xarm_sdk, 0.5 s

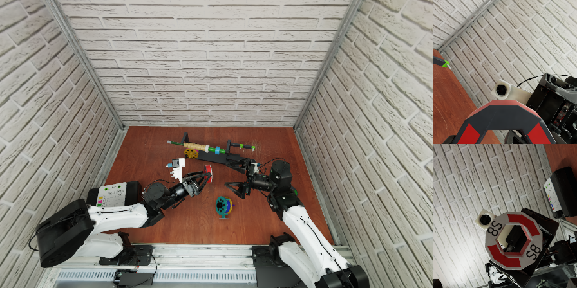R 224 -103 281, 28 96 -8, -34 2 -94, 93. L 233 -18 267, 53 -83 16, -60 -23 77, 66. Camera -112 -58 881, 63 0 -78, 1 -100 0
right.set_servo_cartesian([223.8, -102.5, 280.7, -94.8, 19.2, -17.8])
right.set_gripper_position(850)
left.set_servo_cartesian([232.9, -17.5, 267.4, 78.3, -38.1, 39.6])
left.set_gripper_position(602)

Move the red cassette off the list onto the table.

left.set_servo_cartesian([234.0, -29.5, 279.4, 72.5, -37.7, 42.5])
left.set_gripper_position(540)
